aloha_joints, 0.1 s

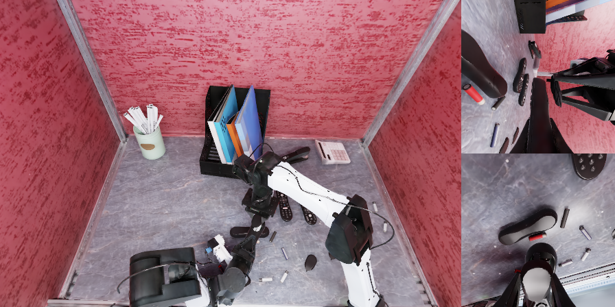R joints 44 122 114 -86 -5 70, 272 -23 136, -11 0 -99, -44 -90 5, 33. L joints -76 103 18 73 -47 -99, 204 1 109, 87 -47 -13, 12 -6 99, 20. Camera -111 81 910, 65 -1 -76, -1 -100 1
[-1.328, 1.799, 0.314, 1.281, -0.824, -1.734, 0.21, 0.766, 2.126, 1.988, -1.509, -0.092, 1.219, 0.34]

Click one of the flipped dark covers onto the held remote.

[-1.328, 1.799, 0.314, 1.281, -0.824, -1.734, 0.00, 0.775, 2.120, 1.956, -1.513, -0.064, 1.240, 0.29]
